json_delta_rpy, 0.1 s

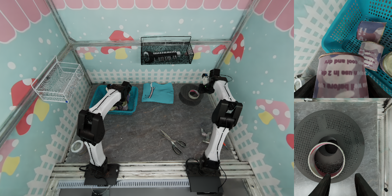R 528 -403 145, 46 1 -89, 1 -100 0, 36. L 381 292 183, 27 63 -73, 55 -72 -42, 74. Camera -118 42 881, 62 -1 -79, -1 -100 1

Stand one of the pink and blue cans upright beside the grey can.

{"right": {"grip": 0.38}, "left": {"position": {"x": -7.8, "y": 0.1, "z": 0.7}, "rotation": {"roll": 0.1, "pitch": 3.0, "yaw": -2.7}, "grip": 0.36}}
